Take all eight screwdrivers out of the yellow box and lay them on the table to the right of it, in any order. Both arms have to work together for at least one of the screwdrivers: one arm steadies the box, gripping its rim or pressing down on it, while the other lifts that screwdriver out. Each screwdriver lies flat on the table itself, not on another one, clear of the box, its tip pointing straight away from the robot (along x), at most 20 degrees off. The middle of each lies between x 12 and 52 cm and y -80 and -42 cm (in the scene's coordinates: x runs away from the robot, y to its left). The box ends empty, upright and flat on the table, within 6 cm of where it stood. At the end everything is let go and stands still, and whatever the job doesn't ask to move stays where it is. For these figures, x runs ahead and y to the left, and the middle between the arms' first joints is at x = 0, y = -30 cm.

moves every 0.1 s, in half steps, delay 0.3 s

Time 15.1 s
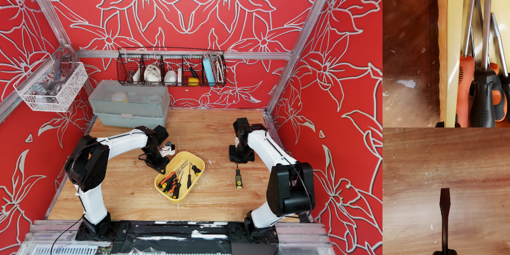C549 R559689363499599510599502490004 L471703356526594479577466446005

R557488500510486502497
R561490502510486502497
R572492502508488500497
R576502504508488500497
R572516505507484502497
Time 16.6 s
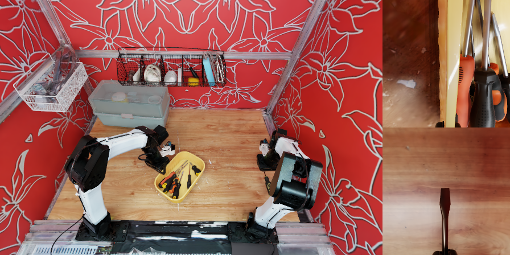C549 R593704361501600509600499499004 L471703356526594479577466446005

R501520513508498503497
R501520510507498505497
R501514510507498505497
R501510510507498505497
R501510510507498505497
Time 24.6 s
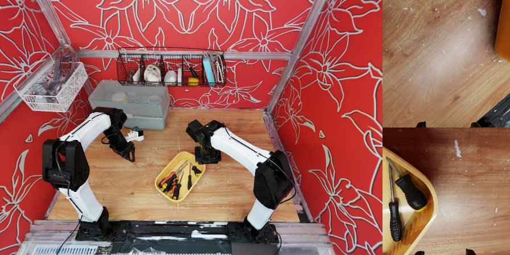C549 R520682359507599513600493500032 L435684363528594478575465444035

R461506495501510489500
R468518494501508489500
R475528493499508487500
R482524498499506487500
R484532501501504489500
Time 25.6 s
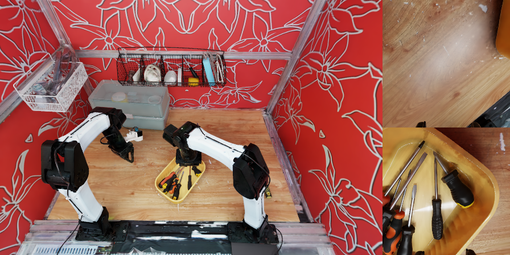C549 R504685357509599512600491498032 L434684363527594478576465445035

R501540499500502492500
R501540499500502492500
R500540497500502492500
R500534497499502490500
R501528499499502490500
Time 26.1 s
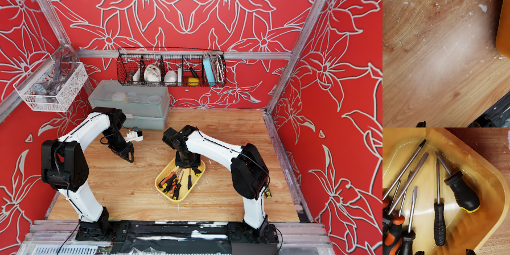C549 R503689357509599513600491497032 L434684363527594478576465445035

R501526499499502490500
R503522497500502492500
R504520499500502492500
R506520497499502490500
R506518497499502490500
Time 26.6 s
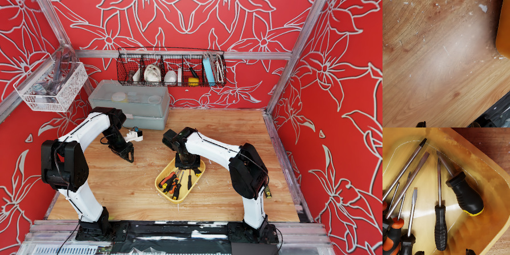C549 R503691357509599513600491497032 L434684363527594478576465445035

R506514497500500492500
R504504499
R504498499
R503498500
hold
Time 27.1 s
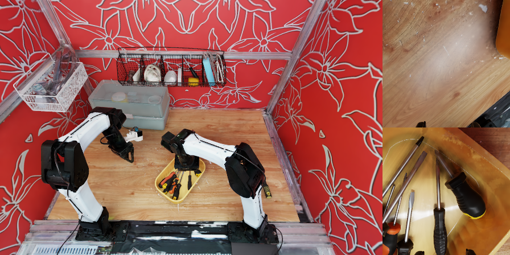C549 R503694356513598513599487497032 L434684363527594478576465445035

hold
hold
R502508496500500500493
R500518492500500500493
R499530487499498501495
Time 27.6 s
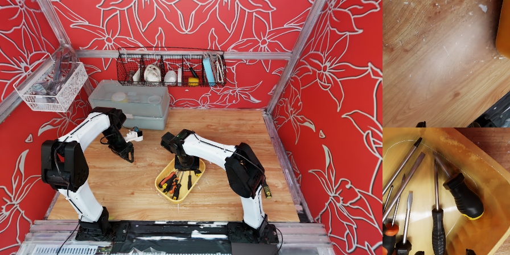C549 R503694357514598513599487497032 L434684363527594478576465445035

R494534487
R489536491503496506500
R486538494504496507500
R484538501505496509500
R484538506505498509500
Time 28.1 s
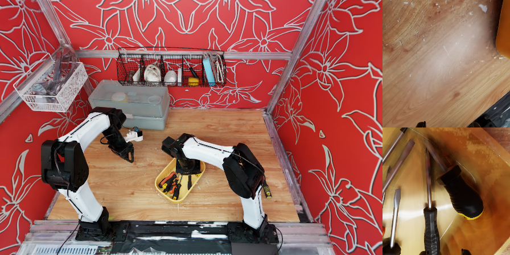C549 R505699353517598511599483498025 L434684363527594478576465445035

R484524509505498509500
R484522509504500507500
R485522508503498506500
R488526505
R491528502
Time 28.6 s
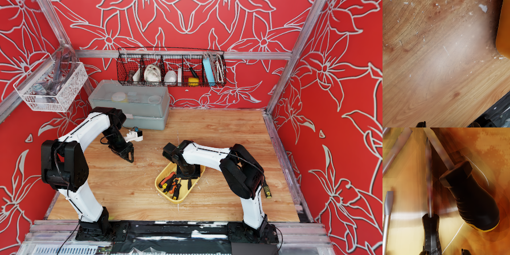C549 R505706352515598512599485499025 L434684363527594478576465445035

R491520502
R490518504
R490518504
R491518502
R493520501
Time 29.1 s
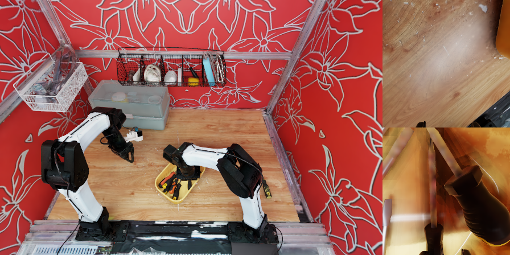C549 R505709353515598512599485499025 L434684363527594478576465445035

R496524501
R496522501
R496516501
R497510500
R497508500
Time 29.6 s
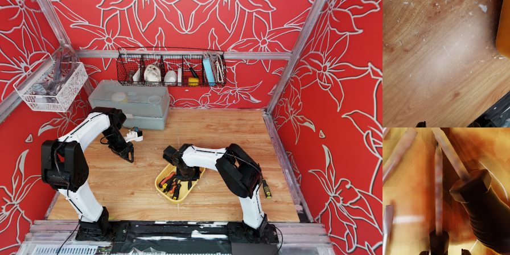C549 R504712353514598513599486499025 L434684363527594478576465445035

R499508499
R499508499
R499506499
R499504499
R500504497
hold
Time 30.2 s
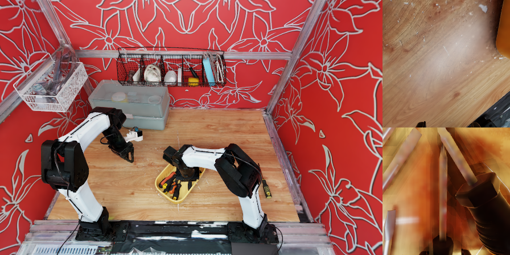C549 R504713353513598514599487499024 L434684363527594478576465445035

hold
hold
R500500497499500501476
R500500497499500501476
R499500499499500501486
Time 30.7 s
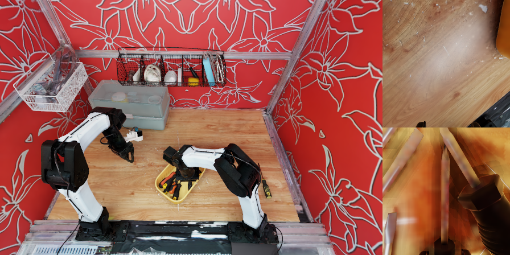C549 R503713353513598514599487499024 L434684363527594478576465445035

R500500497499500501486
R500500497499500501486
R499500499
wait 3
R497492503
R493486507
R485472513
R479460519
R475446526
R474438528
R480432526
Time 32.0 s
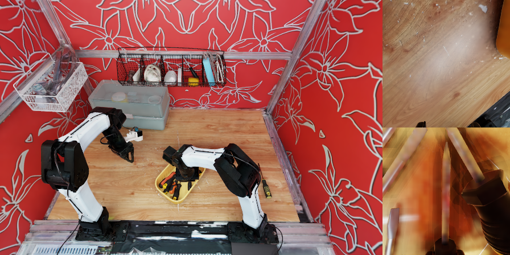C549 R503712353513599511599487500015 L434684363527594478576465445035

R485430522
R493426517
R498424513
R504422507
R507422505
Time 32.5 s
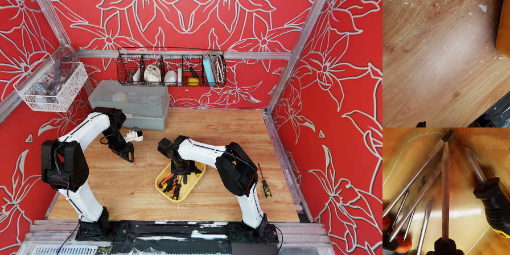C549 R497702356511599512599489501015 L434684363527594478576465445035

R507440505
R507458505
R507472507
R501476510506502500490
R498476513507502502490
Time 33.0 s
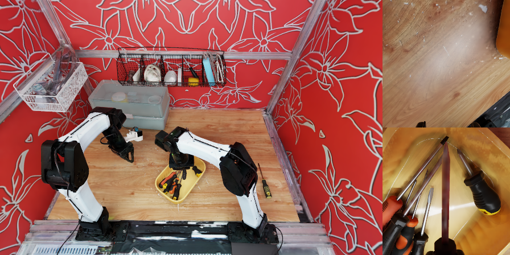C549 R497692356512599511599487501015 L434684363527594478576465445035

R496476514508502503490
R496478514508502503490
R499484511507502502490
R501488510506502500490
R502490509
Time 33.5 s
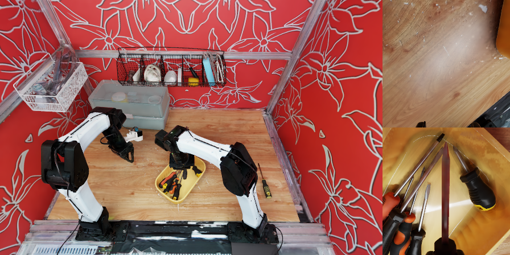C549 R497690356513599510599487501015 L434684363527594478576465445035

R503494506
R503496503
hold
hold
hold
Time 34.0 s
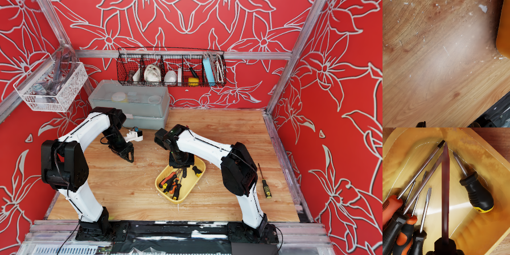C549 R498689357513598512599487501015 L434684363527594478576465445035

R507490505
R512484508
R527476518
R538472527
R555478537
R564486544500494503490
R548496529500492503490
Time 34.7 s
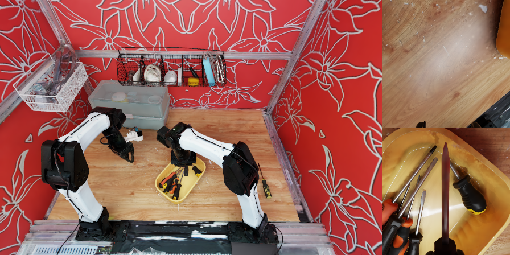C549 R501687360513598512599487498015 L434684363527594478576465445035

R550510528499492501490
R551518532497490503490
R552520537498490504490
R560518546500490506490
R557516545500488508490
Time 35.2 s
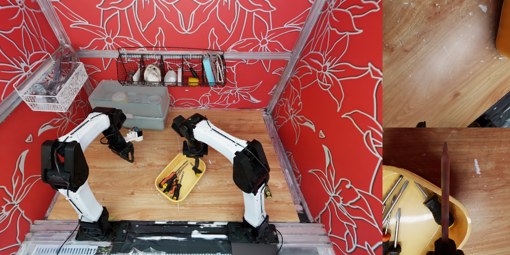C549 R513684368513598513599488496015 L434684363527594478576465445035

R556516547500488508490
R535516533500488508490
R534516534498488510490
R538516536498486510490
R549518545498488510490
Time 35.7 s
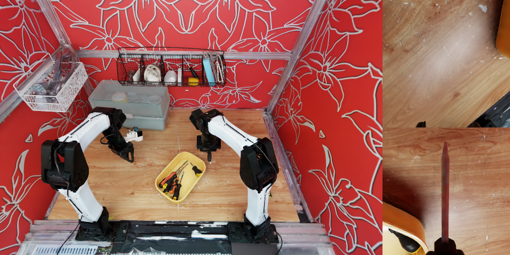C549 R528685376512598512599488494015 L434684363527594478576465445035

R538518536498490510490
R536520537498488510490
R535522541498486510490
R543526550498486510490
R533526546497490508490
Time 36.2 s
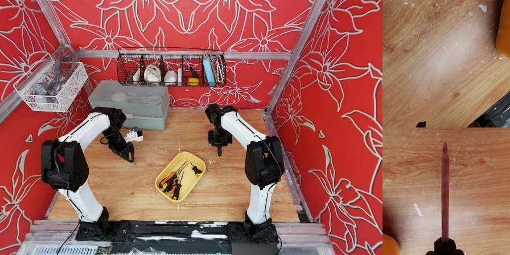C549 R540686384510599513599491494015 L434684363527594478576465445035

R534530550497488508490
R534534550498488510490
R541534554498488510490
R549544558498490510490
R548554559498488510490
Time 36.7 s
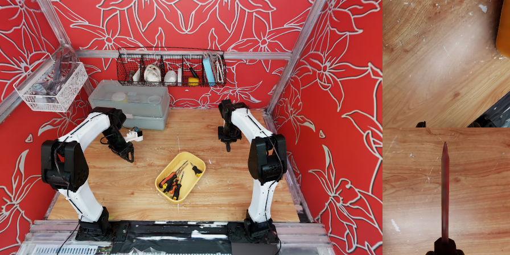C549 R551686391507599513600493495015 L434684363527594478576465445035

R527552548498488510490
R520566544498488510490
R518576543501488510490
R508564536501488510490
R506574530501490510490
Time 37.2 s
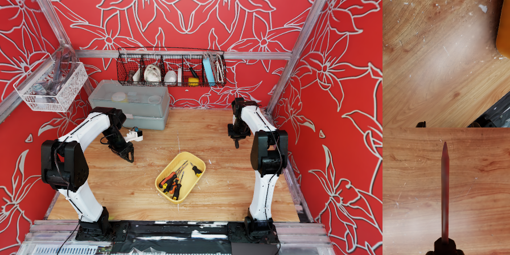C549 R564692399506599511600495495015 L434684363527594478576465445035

R498578521500492508490
R495584518500492508490
R492576512497492508490
R492570510497492508490
R490564509498494507490
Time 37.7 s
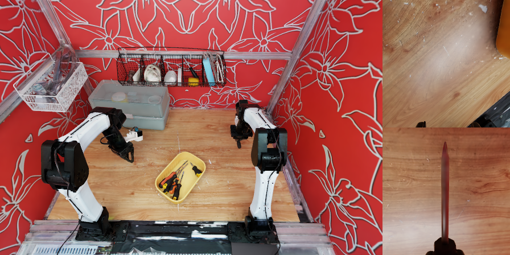C549 R568699403504599513600496497015 L434684363527594478576465445035

R488564505497494508490
R489564502495494507490
R487562501495494507490
R489558499495494507490
R489558499495494507490
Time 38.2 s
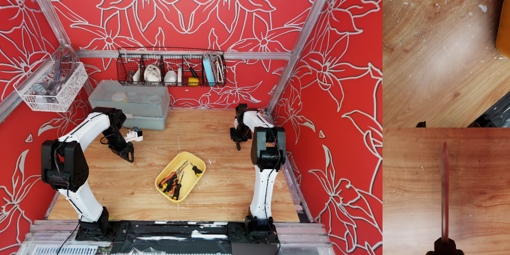C549 R569706405504599514600497498015 L434684363527594478576465445035

R489560499495494507490
R487556498495496507490
R487550498495496507490
R487544498495496507490
R487542498495496507490
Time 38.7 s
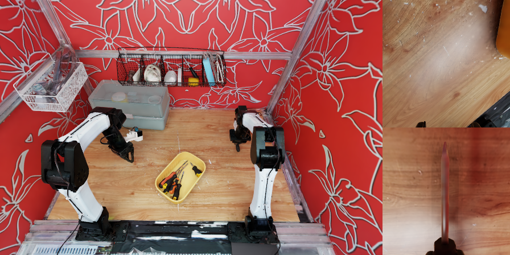C549 R569709405504599514600497498015 L434684363527594478576465445035

R488542495494496508490
R488542495494496508490
R489538494493496507490
R493522495497496506490
R494506500
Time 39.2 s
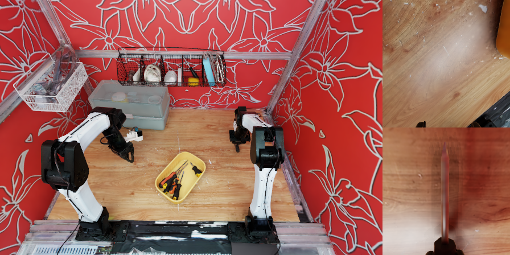C549 R568712405502599514600498499015 L434684363527594478576465445035

R496508498
R497506497
R497506497
R496506496
R496506496
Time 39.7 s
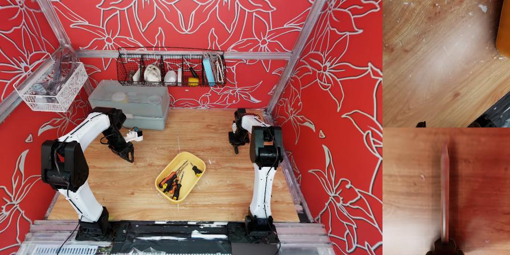C549 R568714405500599513600500500015 L434684363527594478576465445035

R500504494497500500528
R500500494497500500527
R500482494497500500522
R500464497
R500436497
R500410500
R493386498503496497500
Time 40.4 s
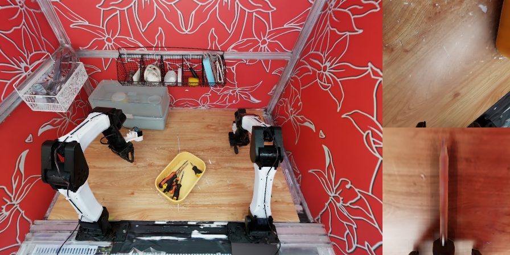C549 R568714405499599512600501500041 L434684363527594478576465445035

R488370489504492496500
R473368473506488492500
R462368464508484490500
R444386453509480489500
R437404449508478488500
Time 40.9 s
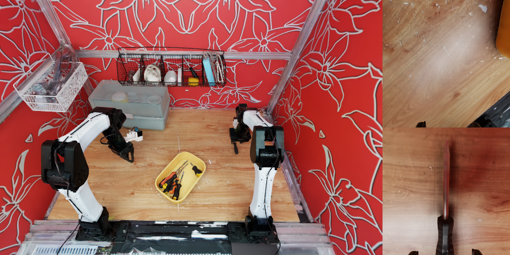C549 R567705404499599510600501501041 L434684363527594478576465445035

R457428455506484489500
R459448448505486488500
R456460443504486486500
R451460439506484486500
R438454443512482486500
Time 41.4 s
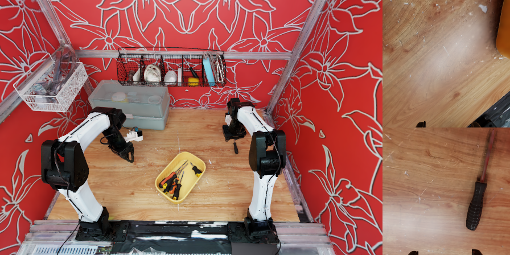C549 R555691397500599513599498515041 L434684363527594478576465445035

R438452446513484488500
R440454449515486487500
R461460465515492489500
R462462464513492491500
R457462461515492489500
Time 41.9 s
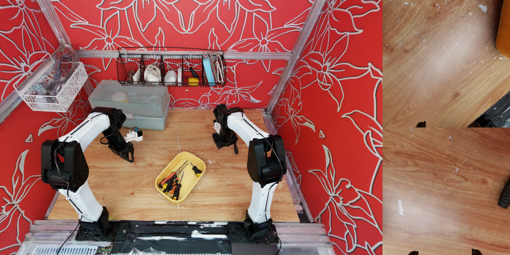C549 R543690385504599511595493530041 L434684363527594478576465445035

R447460453515490489500
R455460462515492492500
R459460461515492492500
R461462457513492491500
R454462450512490489500
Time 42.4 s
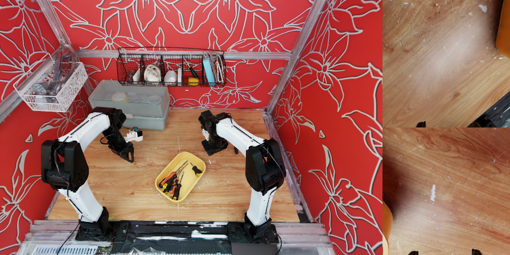C549 R531689376507599514590488541041 L434684363527594478576465445035

R442462442512488489500
R445462442512488489500
R465462459513494491500
R470462467513498494500
R470462470513500494500
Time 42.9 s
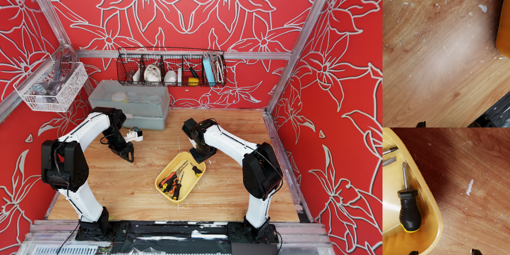C549 R518688366509598517584483551041 L434684363527594478576465445035

R470472476513502496500
R468484480511502498500
R485502495511506498500
R497510508510508496500
R505516512510506496500
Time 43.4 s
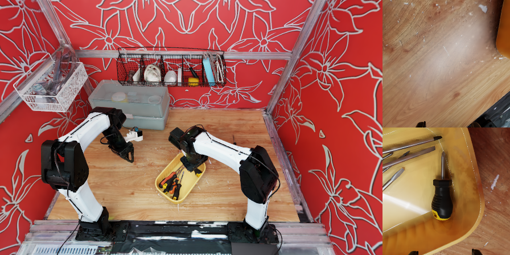C549 R510687358511597519580480557041 L434684363527594478576465445035

R505512512509504498500
R505508512509504498500
R502502514510504499500
R504504513509504498500
R506506513509504498500
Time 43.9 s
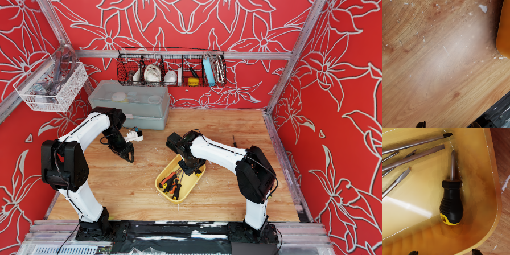C549 R508692357512597519580479556041 L434684363527594478576465445035

R506506513507504496500
R508498512507504496500
R508492512509504498500
R509488510509504498500
R509486510507504496500
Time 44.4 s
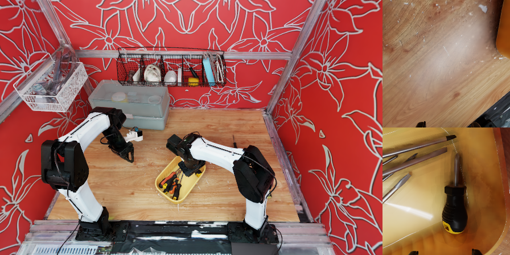C549 R508695357511597520580479556041 L434684363527594478576465445035

R509484510509504498500
R509484510509504498500
R507484510509504498500
R507484507507502499500
R503486506
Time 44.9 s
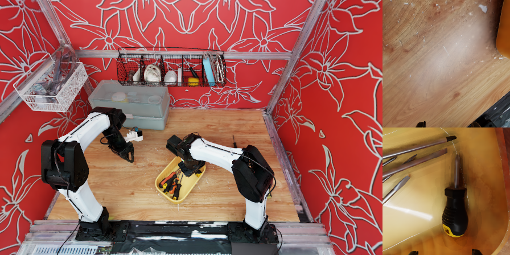C549 R508696357512597521580478556041 L434684363527594478576465445035

R498486504
R497488503
R497488503
R497492500
R497494500
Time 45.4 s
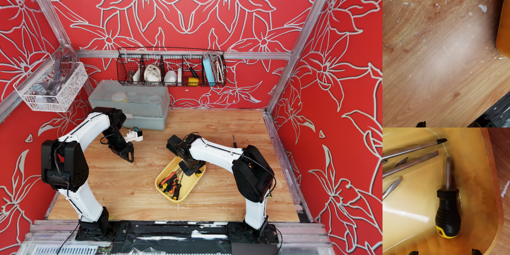C549 R509696359514596523580475554041 L434684363527594478576465445035

hold
hold
hold
R498508504499500501494
R501518507499500501494
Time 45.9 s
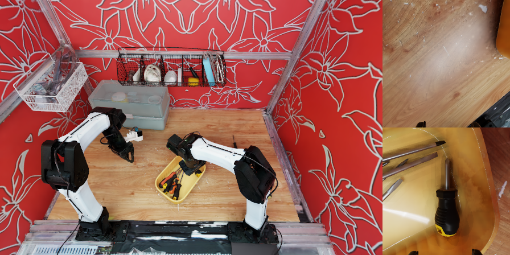C549 R509694359513596524581476554041 L434684363527594478576465445035

R504530513
R506542513
R508556512
R510566508493496495500
R507568507493496495500
R505572506493494495500
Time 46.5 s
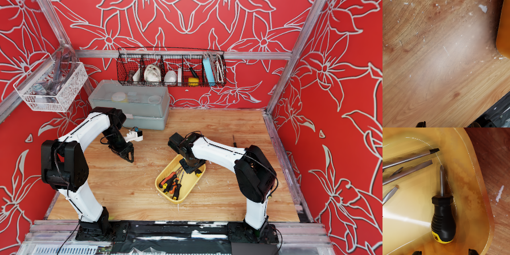C549 R509695361511596526582476552036 L434684363527594478576465445035

R506560500493494495500
R504554499493494495500
R504550499493496495500
R506552497493496495500
R509556495492496494500
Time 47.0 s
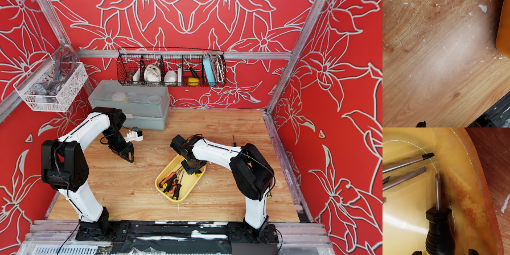C549 R510701364511596526582476552036 L434684363527594478576465445035

R510556493492496494500
R509554495492496494500
R510548493492496494500
R509548492492496494500
R509550492492496494500
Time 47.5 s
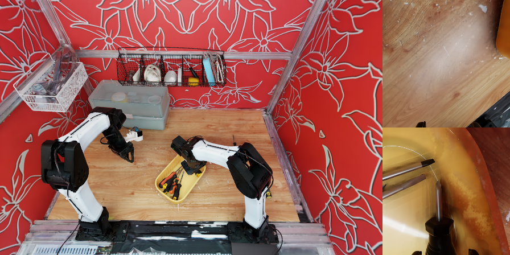C549 R510705365511596526582476552036 L434684363527594478576465445035

R510548491492496494500
R510544491492496494500
R511538488492496494500
R509536489492496494500
R511536488490496492500
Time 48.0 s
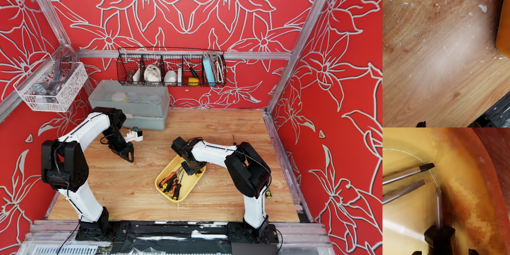C549 R511708365511596527582476552036 L434684363527594478576465445035

R509532489492496494500
R506518492494498497500
R502506496
hold
hold
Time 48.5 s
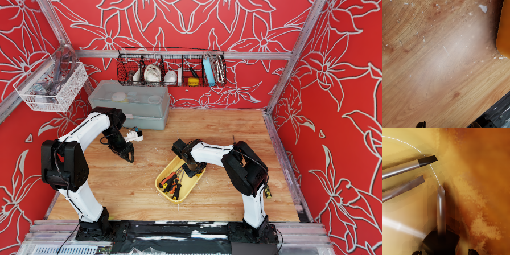C549 R512712364513596524581476553036 L434684363527594478576465445035

R501500499499500499464
R501500499499500499464
R500500497499500499472
R499500499500500500472
R500500500500500500472
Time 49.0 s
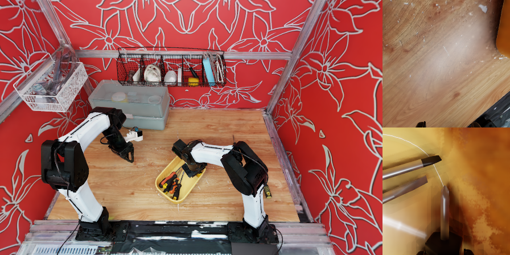C549 R512712364513596524581476554029 L434684363527594478576465445035

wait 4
R496494501
R493488504
R487476506
R480464510
R472448514
R470438514
R473434511
R478432506
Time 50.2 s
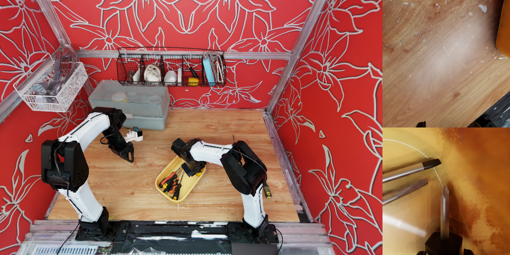C549 R510709366513596523581476554029 L434684363527594478576465445035

R486430499
R490428495
R503426497
R512424505
R529432514
